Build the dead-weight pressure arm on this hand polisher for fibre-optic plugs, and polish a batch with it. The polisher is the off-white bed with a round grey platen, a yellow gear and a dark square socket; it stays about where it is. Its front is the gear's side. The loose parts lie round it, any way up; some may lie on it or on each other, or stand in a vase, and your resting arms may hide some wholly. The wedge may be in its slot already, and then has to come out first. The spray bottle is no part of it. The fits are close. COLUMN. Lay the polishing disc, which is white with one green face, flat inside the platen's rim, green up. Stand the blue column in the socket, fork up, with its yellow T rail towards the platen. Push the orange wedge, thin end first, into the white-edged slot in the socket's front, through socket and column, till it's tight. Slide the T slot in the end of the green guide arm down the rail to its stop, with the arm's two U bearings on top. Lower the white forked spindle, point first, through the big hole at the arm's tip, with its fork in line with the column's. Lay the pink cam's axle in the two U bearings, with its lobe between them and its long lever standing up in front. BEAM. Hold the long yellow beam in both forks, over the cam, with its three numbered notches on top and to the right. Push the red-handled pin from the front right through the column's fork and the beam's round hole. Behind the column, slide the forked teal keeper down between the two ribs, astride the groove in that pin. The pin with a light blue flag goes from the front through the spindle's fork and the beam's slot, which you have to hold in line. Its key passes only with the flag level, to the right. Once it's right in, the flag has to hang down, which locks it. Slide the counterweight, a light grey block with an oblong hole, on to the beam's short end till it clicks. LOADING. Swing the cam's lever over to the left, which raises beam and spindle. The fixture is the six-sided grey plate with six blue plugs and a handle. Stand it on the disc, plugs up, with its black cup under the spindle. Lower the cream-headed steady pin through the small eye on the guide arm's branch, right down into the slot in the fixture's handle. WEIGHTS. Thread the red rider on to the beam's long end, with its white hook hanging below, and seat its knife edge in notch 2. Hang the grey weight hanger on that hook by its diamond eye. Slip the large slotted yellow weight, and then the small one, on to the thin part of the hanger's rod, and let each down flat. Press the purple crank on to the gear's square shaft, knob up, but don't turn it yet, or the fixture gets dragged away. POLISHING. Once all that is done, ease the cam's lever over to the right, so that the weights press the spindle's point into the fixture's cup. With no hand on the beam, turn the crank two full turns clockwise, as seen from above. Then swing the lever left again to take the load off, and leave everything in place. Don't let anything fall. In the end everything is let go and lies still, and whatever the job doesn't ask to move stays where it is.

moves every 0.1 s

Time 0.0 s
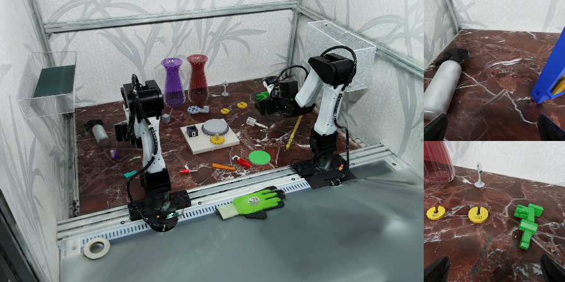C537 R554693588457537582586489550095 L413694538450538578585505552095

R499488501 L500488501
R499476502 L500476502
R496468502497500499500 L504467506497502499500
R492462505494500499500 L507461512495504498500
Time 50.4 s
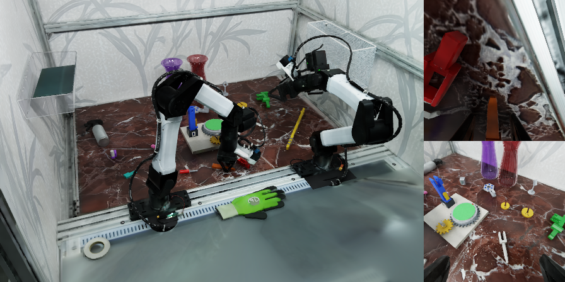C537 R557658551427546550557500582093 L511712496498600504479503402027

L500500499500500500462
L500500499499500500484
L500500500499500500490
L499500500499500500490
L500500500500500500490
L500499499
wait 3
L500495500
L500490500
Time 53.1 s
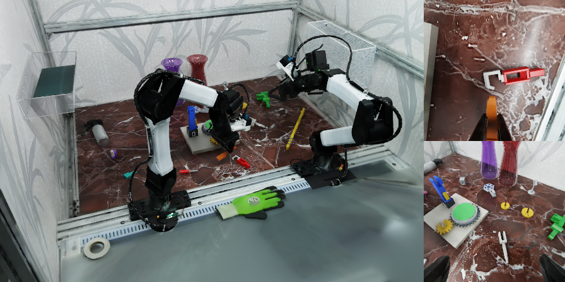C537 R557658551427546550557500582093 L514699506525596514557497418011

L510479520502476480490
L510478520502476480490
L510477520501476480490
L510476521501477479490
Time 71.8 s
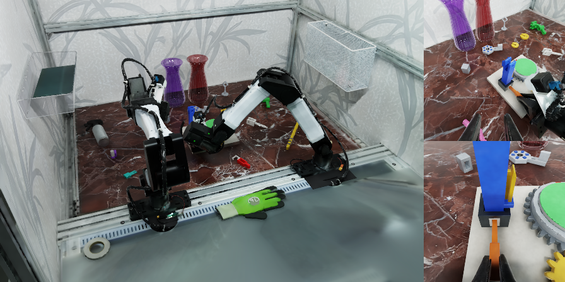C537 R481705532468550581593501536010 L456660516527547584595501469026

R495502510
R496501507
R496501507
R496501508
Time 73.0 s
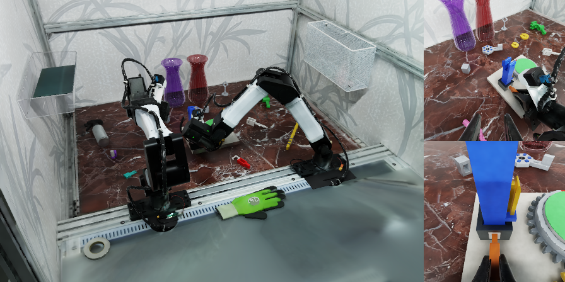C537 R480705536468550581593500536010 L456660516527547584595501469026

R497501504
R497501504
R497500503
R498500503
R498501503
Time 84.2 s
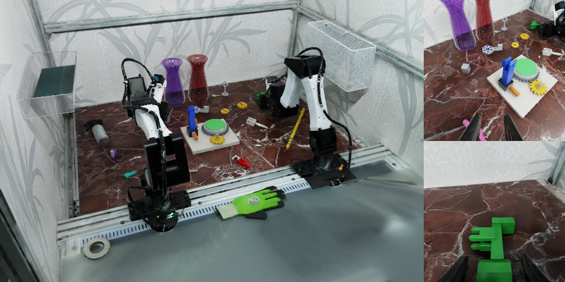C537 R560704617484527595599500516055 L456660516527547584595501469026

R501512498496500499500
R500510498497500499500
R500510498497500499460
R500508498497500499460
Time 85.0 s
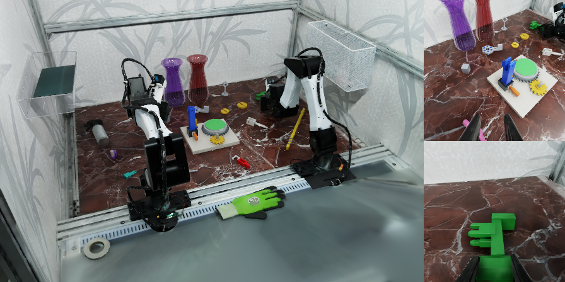C537 R560706617484529594599500516032 L456660516527547584595501469026

R501504498
R501504498
R501504498
R501504498
R501504498
R501504498
R501504498
R501504498
R500504498
R501503498
R501503498
R500504498
R500503498
R500497499500500500490
R500491501
R490477500500497505490
R481464499500493509490
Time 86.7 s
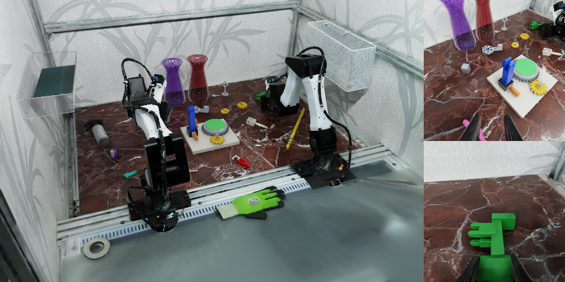C537 R559705616484533593599499517032 L456660516527547584595501469026

R468462498501489516490
R459461498502486522490
R452460499504484527490
R445458498504482529490
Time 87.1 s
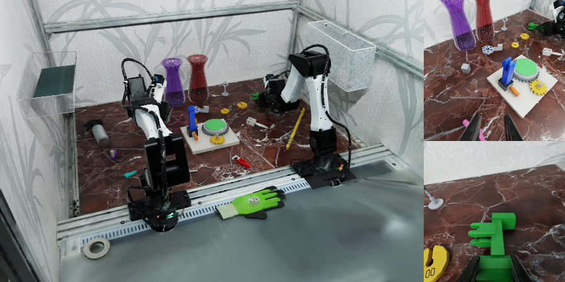C537 R553703614472538588596513525032 L456660516527547584595501469026

R442458495503480530490
R442456494503480531490
R444455491502480531490
R445454490502480531490
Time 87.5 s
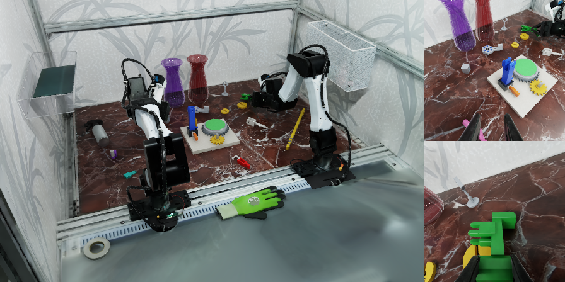C537 R541702610452538579586536536032 L456660516527547584595501469026

R447453489501480530490
R448452488501479529490
R450451487501479529490
R452450486501480528490
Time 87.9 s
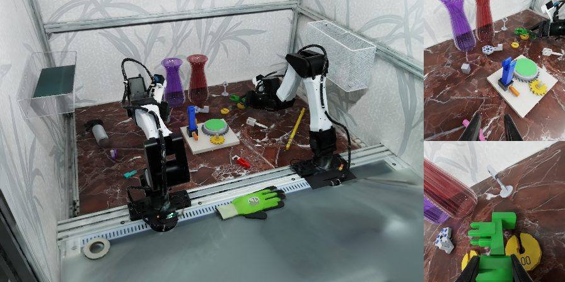C537 R529700604432535565570558542032 L456660516527547584595501469026

R454450485500480527490
R455449484500479527490
R457449482499479526490
R459450480499479525490
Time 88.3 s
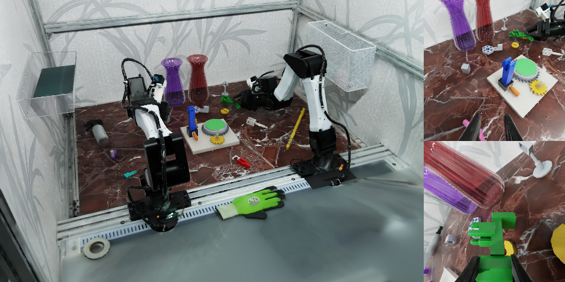C537 R520698597418531548552575540032 L456660516527547584595501469026

R461450477499478524490
R463450476499478524490
R471452485504483520490
R474452486504484519490
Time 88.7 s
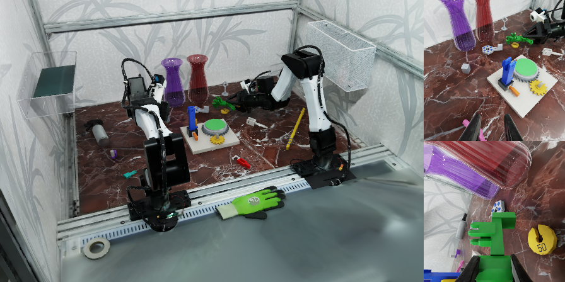C537 R513696590409526531537586535032 L456660516527547584595501469026

R477452487505485518490
R477453486506485518490
R480456490508488516490
R482458492509489515490
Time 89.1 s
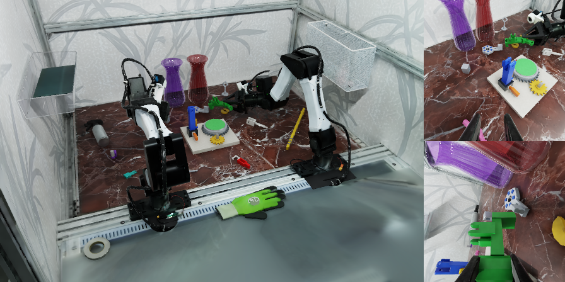C537 R509694584404522519527592528032 L456660516527547584595501469026

R484459494510490514490
R485458495511491514490
R485459494511491513490
R485460494511491513490
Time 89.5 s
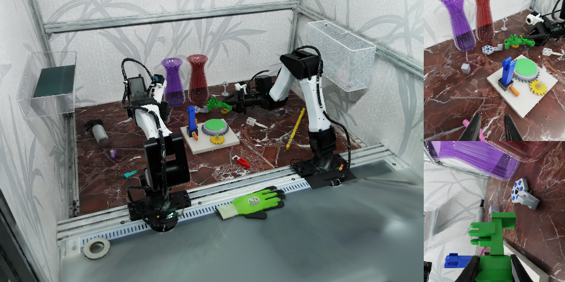C537 R508692582403520512522594524032 L456660516527547584595501469026

R485460494511491513490
R486461496511492513490
R487463498512493513490
R489464501514495512490
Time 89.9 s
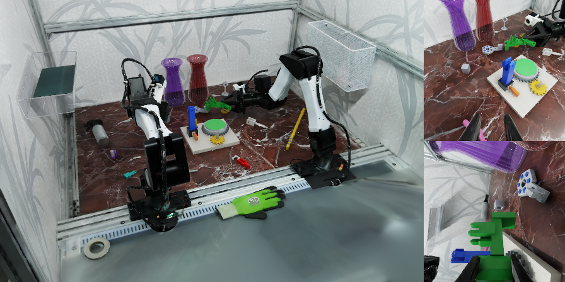C537 R506691580402518507519596521032 L456660516527547584595501469026

R490465502515496512490
R490464503515497512490
R490464503516497511490
R491467503515498511490
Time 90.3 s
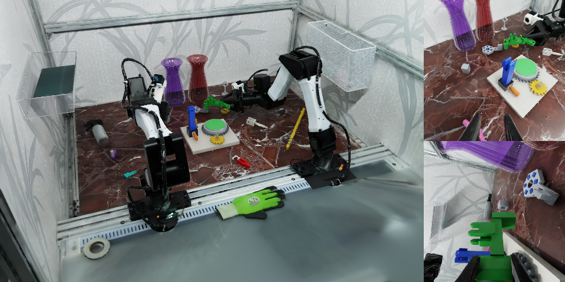C537 R505690580401516506517596523032 L456660516527547584595501469026

R494472503513498509490
R497478503511499507490
R499483503509500506490
R500488502507501505490
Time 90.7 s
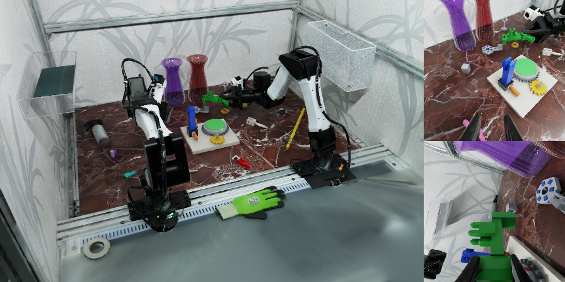C537 R504684580401510505511595530032 L456660516527547584595501469026

R500491502506501503490
R500495502504501502490
hold
hold
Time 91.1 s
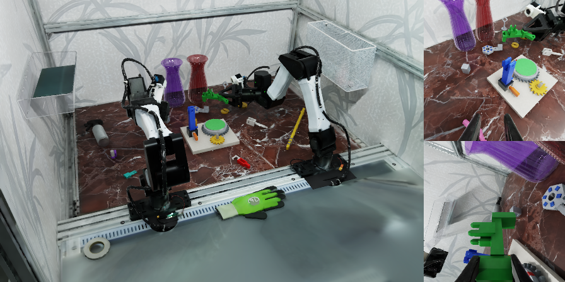C537 R503682580400507505508594534032 L456660516527547584595501469026

hold
R501502501
R501503501
R501503501
R501502500
R501502500
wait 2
R497499489494494500490
R494497479490487501490
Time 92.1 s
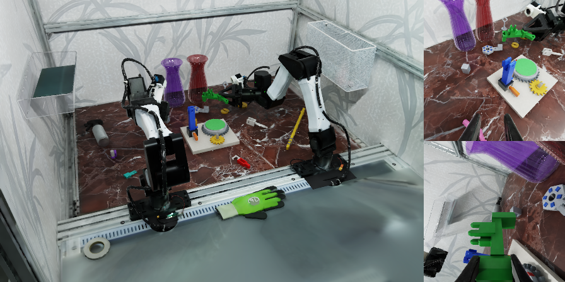C537 R503682580400507504508594534032 L456660516527547584595501469026

R492496469485481501490
R490494463483477501490
R491492461482475501490
R493489461482474500490
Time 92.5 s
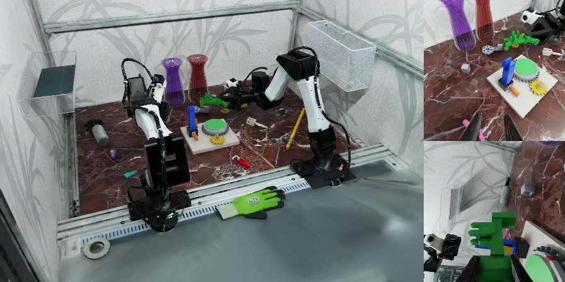C537 R501682572401505488503598522032 L456660516527547584595501469026

R496489464484476499490
R498490468486478498490
R499492475489482498490
R499495481492486499490
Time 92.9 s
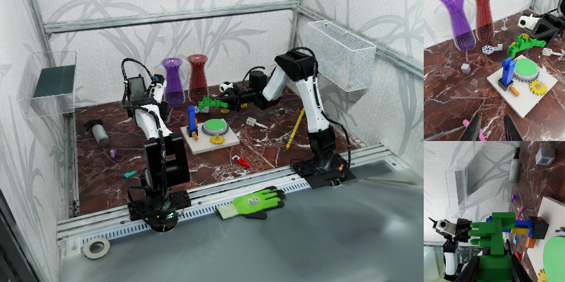C537 R500680563406502467500600508032 L456660516527547584595501469026

R499496486494490499490
R499497489495492499490
R498496491496493499490
R498496492496494499490
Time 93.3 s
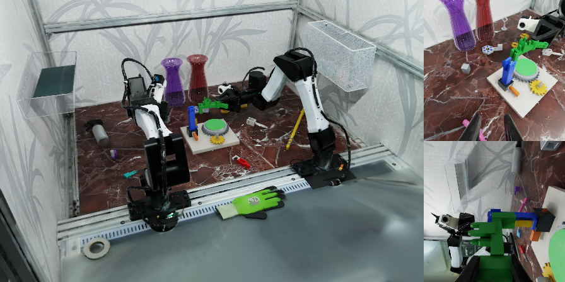C537 R500680560408501461500600504032 L456660516527547584595501469026

R498497493496494499490
R498497493496494499490
R497498493497494498490
R497497493497495498490
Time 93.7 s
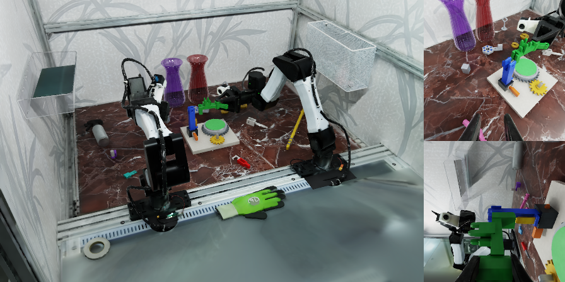C537 R500680559409501458500600502032 L456660516527547584595501469026

R496498493497495498490
R496498493497495499490
R495499493497495498490
R495499493496495498490
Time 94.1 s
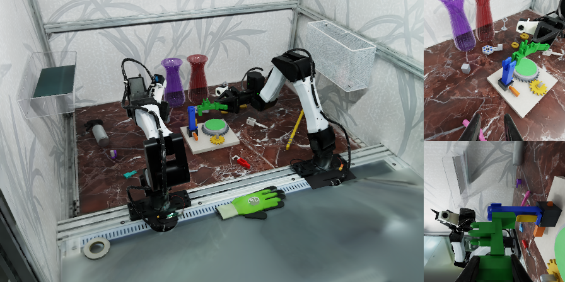C537 R499680557410501456500600501032 L456660516527547584595501469026

R493500494497496498490
R492502495497497498490
R491503496497498499490
R491504496497498498490
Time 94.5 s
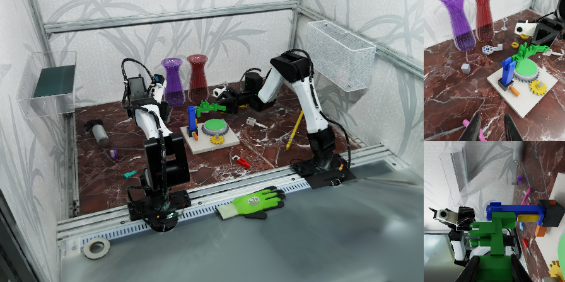C537 R497681555412501453501600501032 L456660516527547584595501469026

R493502498497499499490
R495499499
R496498501
R496498502
